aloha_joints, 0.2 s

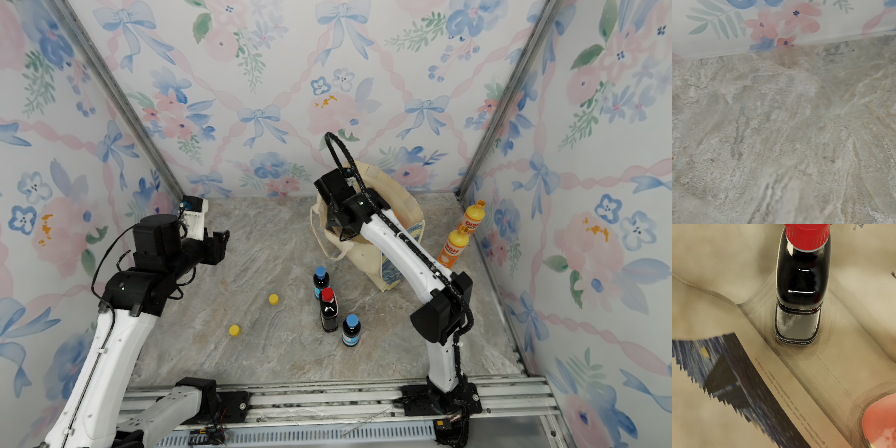R joints 37 114 124 -66 26 32, 431 -76 284, 66 -5 -75, -6 -100 1, 58. L joints -7 62 74 -43 2 2, 328 254 344, 84 -15 -52, -18 -98 -1, 56. Camera -90 -32 918, 61 -1 -80, -3 -100 -1
[-0.122, 1.081, 1.287, -0.747, 0.035, 0.027, 0.61, 0.646, 1.986, 2.162, -1.153, 0.449, 0.563, 0.63]

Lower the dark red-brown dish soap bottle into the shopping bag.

[-0.122, 1.081, 1.287, -0.747, 0.035, 0.027, 0.60, 0.704, 1.981, 2.240, -1.321, 0.434, 0.632, 0.65]
